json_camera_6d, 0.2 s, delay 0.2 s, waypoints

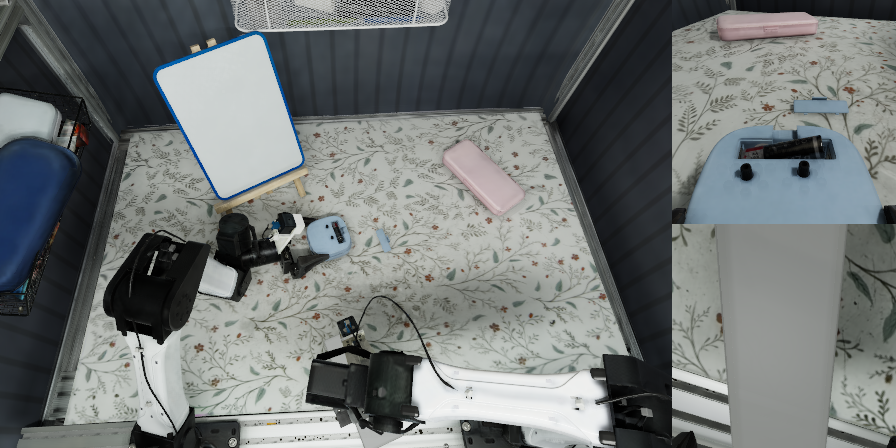R 57 283 693, -2 33 94, 92 -36 15, 88. L -44 34 879, 93 -21 29, 33 84 -44, 87. Camera 836, -2 -45 -89
{"right": {"position": [0.057, 0.283, 0.693], "rotation": [-0.387, -0.873, 0.298, 0.922, -0.358, 0.150], "gripper": 0.088}, "left": {"position": [-0.044, 0.034, 0.879], "rotation": [0.151, -0.505, -0.850, 0.329, 0.837, -0.438], "gripper": 0.087}}

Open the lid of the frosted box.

{"right": {"position": [0.052, 0.290, 0.711], "rotation": [-0.396, -0.869, 0.296, 0.918, -0.368, 0.146], "gripper": 0.089}, "left": {"position": [-0.043, 0.040, 0.879], "rotation": [0.153, -0.521, -0.840, 0.318, 0.830, -0.457], "gripper": 0.078}}
